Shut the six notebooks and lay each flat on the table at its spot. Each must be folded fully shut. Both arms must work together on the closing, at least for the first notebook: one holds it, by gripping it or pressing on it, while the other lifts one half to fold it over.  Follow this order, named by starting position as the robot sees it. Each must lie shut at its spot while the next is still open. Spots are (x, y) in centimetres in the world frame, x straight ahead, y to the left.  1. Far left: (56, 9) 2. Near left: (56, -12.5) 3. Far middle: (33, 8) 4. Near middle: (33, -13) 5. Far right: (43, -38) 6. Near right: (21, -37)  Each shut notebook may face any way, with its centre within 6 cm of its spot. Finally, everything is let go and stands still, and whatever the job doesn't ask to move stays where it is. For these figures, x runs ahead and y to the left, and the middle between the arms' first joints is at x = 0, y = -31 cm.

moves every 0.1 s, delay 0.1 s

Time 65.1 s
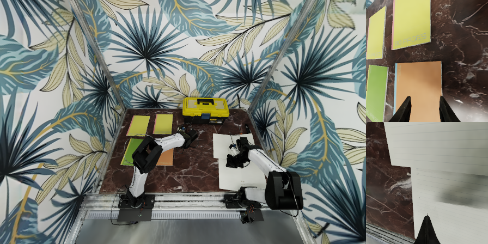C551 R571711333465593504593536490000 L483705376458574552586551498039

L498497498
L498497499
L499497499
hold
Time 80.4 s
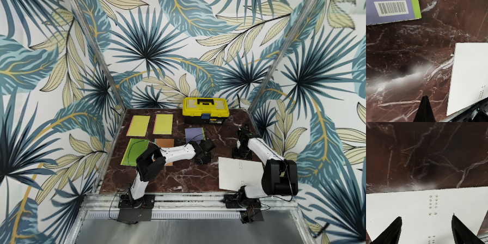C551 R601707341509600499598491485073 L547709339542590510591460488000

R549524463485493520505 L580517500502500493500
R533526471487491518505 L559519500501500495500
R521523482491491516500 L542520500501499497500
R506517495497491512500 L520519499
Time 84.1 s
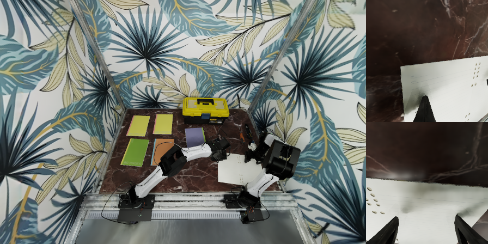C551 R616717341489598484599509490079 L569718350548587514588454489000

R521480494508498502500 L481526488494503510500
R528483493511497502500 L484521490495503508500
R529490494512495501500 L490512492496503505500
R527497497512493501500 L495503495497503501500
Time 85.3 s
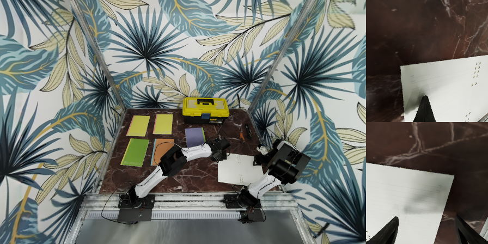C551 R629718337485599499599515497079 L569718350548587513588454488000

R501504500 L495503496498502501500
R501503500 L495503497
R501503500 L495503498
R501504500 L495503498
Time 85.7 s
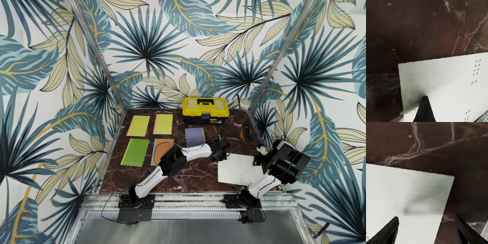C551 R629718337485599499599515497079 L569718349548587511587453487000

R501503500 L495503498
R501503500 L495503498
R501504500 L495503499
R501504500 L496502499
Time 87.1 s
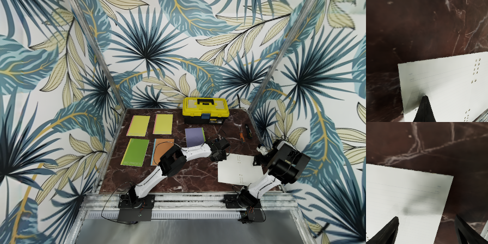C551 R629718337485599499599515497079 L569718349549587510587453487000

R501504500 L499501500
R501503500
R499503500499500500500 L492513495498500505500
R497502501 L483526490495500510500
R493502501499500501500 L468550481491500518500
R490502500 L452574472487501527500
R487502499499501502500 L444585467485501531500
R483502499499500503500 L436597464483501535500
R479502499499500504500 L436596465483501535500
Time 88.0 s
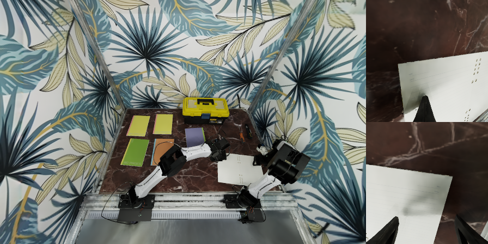C551 R629718337486599499599514497079 L569719349548587510588453487000

R477502498499500505500 L437594466484500534500
R476502497499501506500 L437594466484500533500
R476502497498501506500 L437594466484500533500
R473502496498501508500 L437594466484500533500
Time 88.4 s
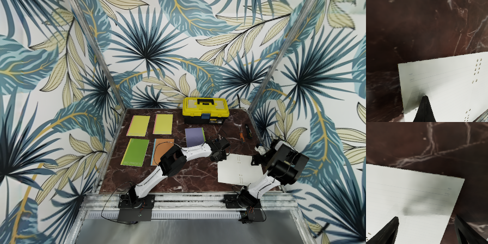C551 R626718338485599500599515498079 L569719349548587510588454487000

R470501496498501510500 L437594466484500533500
R467501494500502512500 L437594466484500533500
R462500493503502515500 L437593466484500533500
R461500493512503517500 L437593466484500533500
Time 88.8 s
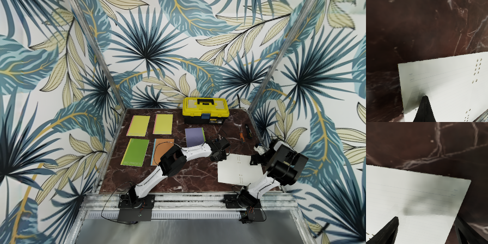C551 R624718338486599502599514497080 L569719349548587510588454487000

R461500492519504519500 L437593466484500533500
R461500492526505520500 L437594466485500533500
R461500493528504520500 L438594466485500533500
R462500495526505521500 L439594467485500533500
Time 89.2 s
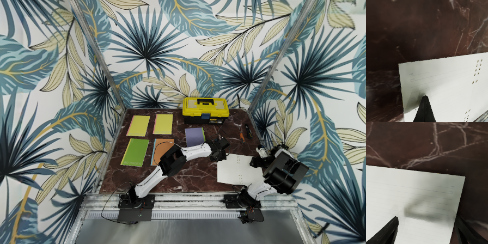C551 R624717337486595529598517495080 L568719349547588509588454488000

R462500496524506522500 L439593467485500532500
R463497498517511528500 L439593467485500532500
R463494500511514533500 L440594467485500532500
R467485500505513531500 L440594467485500532500
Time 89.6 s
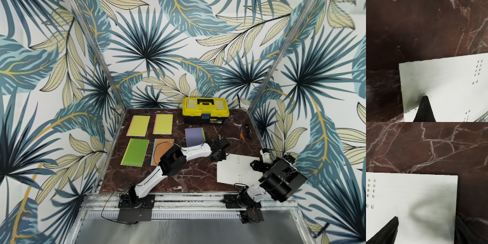C551 R623716337484585550597524491080 L568719349547588509588454488000

R470476501503512527500 L440594467485500532500
R474465502502507521500 L440594467485500532500
R478455503502504517500 L441594467485500532500
R476451503503499516481 L441593467485500532500
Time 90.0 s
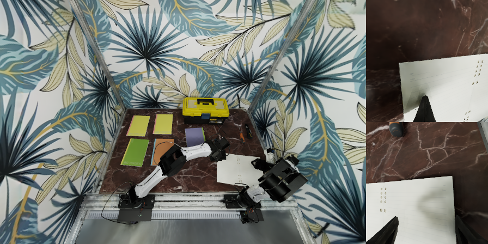C551 R623711338480582554592534482080 L568719349546588509588455488000

R476451503504496516481 L441593467485500532500
R470455504505496515471 L441593467485500532500
R465459504504497514481 L441593467485500532500
R462467504503498506471 L441593467485500532500
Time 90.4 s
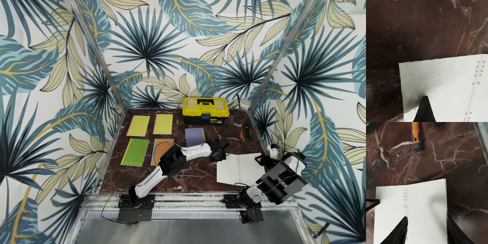C551 R620699339472578556589543485049 L568719349546588509588455488000

R463472506502499498480 L441593467485500532500
R469481506501500494480 L441593467485500532500
R477491503499503493490 L441593467485500532500
R490500500497504496494 L441593467485500532500
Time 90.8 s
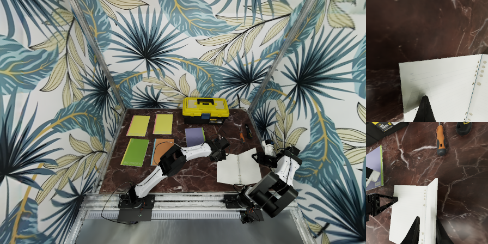C551 R607690341471577557591541491017 L568719349546588509588455488000

R499502500497505497500 L441593467485500532500
R504501501498504498500 L441593467485500532500
R503501502499503498500 L441594467485500532500
R502500502 L441593467485500532500
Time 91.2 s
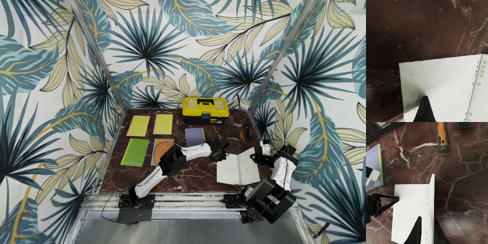C551 R607690340473578556591540488016 L568719349546588509588455488000

R502500502 L441593467485500532500
R502499502 L441593467485500532500
R501499501 L441593467485500532500
L441593467485500532500
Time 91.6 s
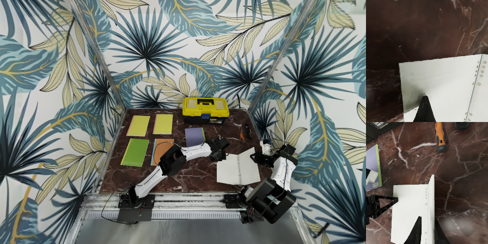C551 R607691341475579556591539486016 L568719349546588509588455488000

L441593467485500532500
L441593467485500532500
L441594467485500532500
L441593467485500532500
R500500500500500500483 L446585470487500529500
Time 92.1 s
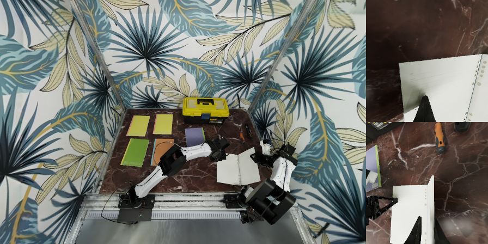C551 R607690341476579556591538486016 L568719349546588509588455488000

R500500500500500500483 L451577473488500526500
L466555481492500518500
R497499500 L480533489496500510500
R495498501 L491513495499499505500
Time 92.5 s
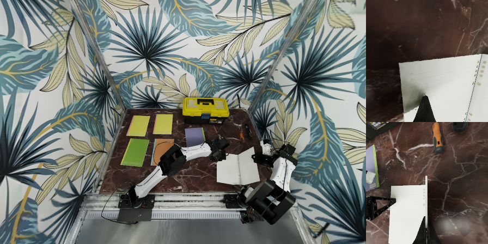C551 R608691341477580556592537485002 L568719349547588509588454488000

R494498501501498502500 L501494500501499500500
R480492505500495500498 L494484501501499500514
R467486508500492498498 L487473502502499500506
R449480509499491490498 L463468502502498501506
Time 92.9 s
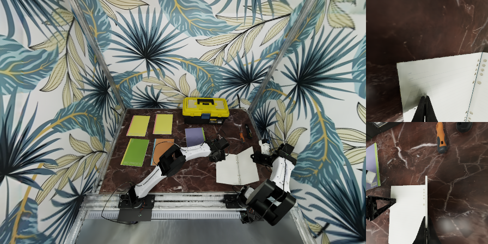C551 R604690342475580555593536490002 L565718347544589508589457488005

R443476507499493483498 L446464503504498500500
R440479505499498473498 L433459508506497498510
R448485504500506465498 L433456514508496496508
R455491506503514459498 L436457516510497494512
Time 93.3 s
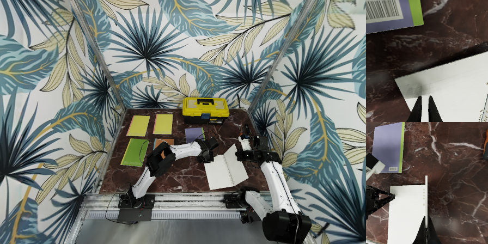C551 R573685341478586546597516518002 L536714343531595504595469493015

R462493510508520457498 L436462515510498495508
R465495514512523460498 L434468513510499496511
R464495516515523465498 L433472513510499497507
R463497515515520476498 L431476512510500498511
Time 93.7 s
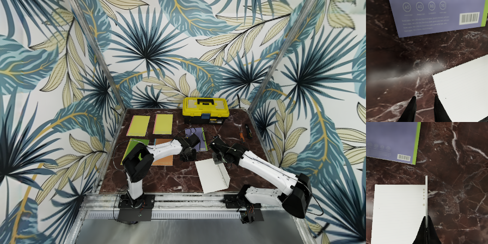C551 R551688341514588545596477517002 L508708343527596507596473497029

R461500513513517484498 L430478512509500498508
R463502512511513491498 L428480512509501499512
R462504511509509494498 L427482511509501500508
R466507508506506490498 L426484510509503501511
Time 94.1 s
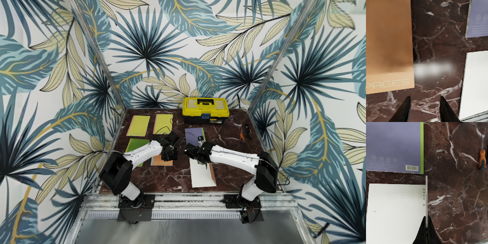C551 R535690344530581550593463505002 L479705344522597510597478502043

R467511506504505484498 L426486509508504501507
R472515504503504481514 L427488509508505502511
R478518501502503481508 L428489509508506502507
R485521500501503485521 L446490510509507502506
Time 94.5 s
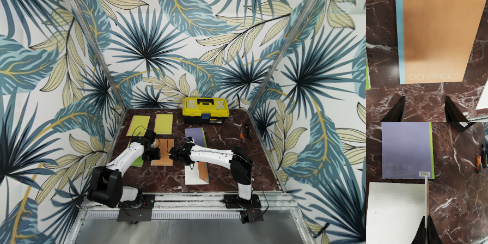C551 R524694345540576551588452502008 L454704343517598511598482507055

R488518502502502489514 L463490511509508501500
R487520504503501492520 L486490514510509500500
R484525504503501494512 L497490516510507499500
R484529504503500495510 L502490518510505499500
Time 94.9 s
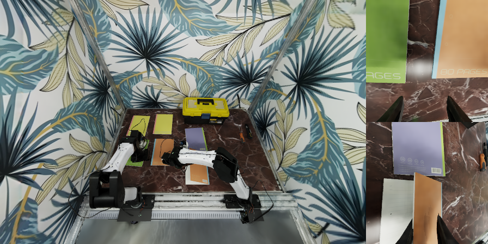C551 R516704344547574549584446502035 L440703341515599508599485503059

R485531504503500496500 L502490519510503498500
R483521504504500497500 L502490520511502498500
R480512505504500498500 L502490521511501498500
R483492505504500503500 L502490520510500499500
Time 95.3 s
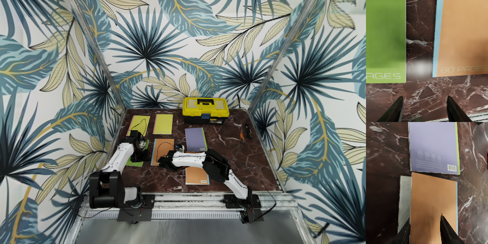C551 R511712344548573549583445501039 L441703340516598508599484501059

R490477504503500505500 L502492518509500499500
R503461503502500513508 L501493514506500500500
R508445504503500524508 L501494511505500500500
R514435506503500534513 L500496507
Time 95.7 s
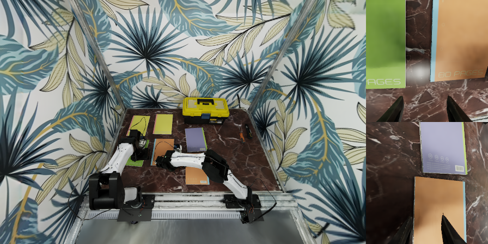C551 R508709343541577549588452501044 L441702344517598514599483499059

R514437509503500540510 L500498503
R510454512503501535510
R504470511502500527505
R496486509502499516500
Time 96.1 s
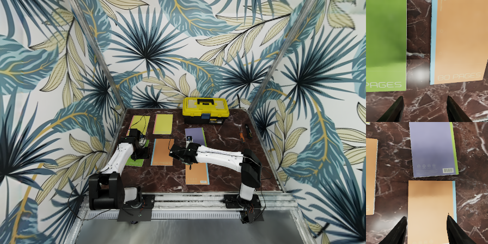C551 R515688343507586550600493498059 L441701345517597517599483499059

R495496508502498507500
R497498508502499502500
R500497509
R502497509503501500500
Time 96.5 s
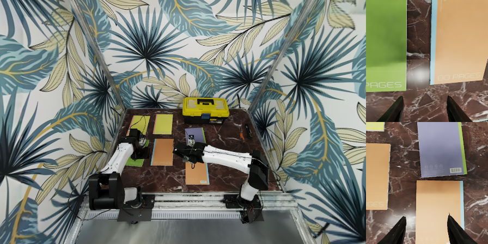C551 R513688343500587549600500501059 L441701345517597517599483499059

R503497509503501500500
R503497508503501499500
R503497506503501499500
R503497504
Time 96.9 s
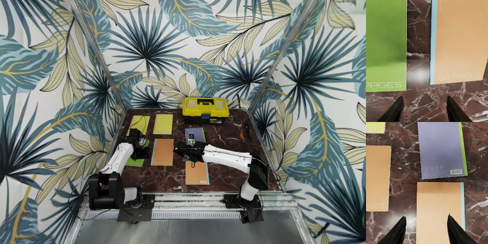C551 R513688344500587549600500500059 L441701345517597517599483499059

R502498503
R502498502
R501499502
hold
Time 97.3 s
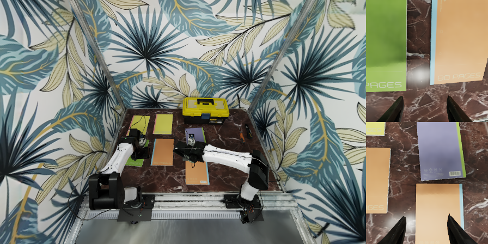C551 R513688345501586551600499500059 L441701345517597517599483499059

hold
hold
hold
hold
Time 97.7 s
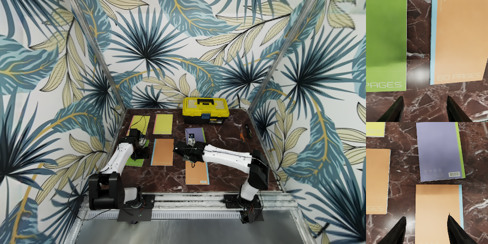C551 R513687345501586551600499500059 L441701345517597517599483499059

hold
hold
hold
hold
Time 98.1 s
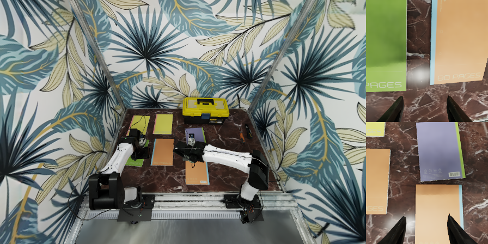C551 R513687345501586551600499500059 L441701345517597517599483499059

hold
hold
hold
hold
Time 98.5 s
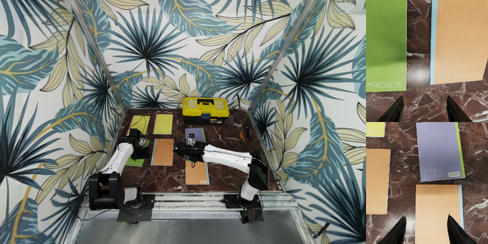C551 R513687345501586552600499500059 L441701345517597517599483499059

hold
hold
hold
hold
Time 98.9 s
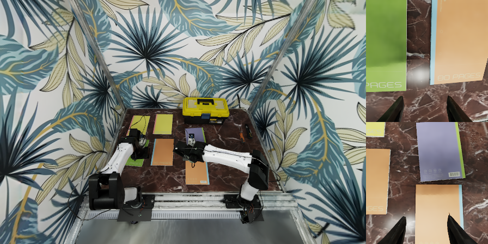C551 R513687345501586552600499500059 L441701345517597517599483499059

done
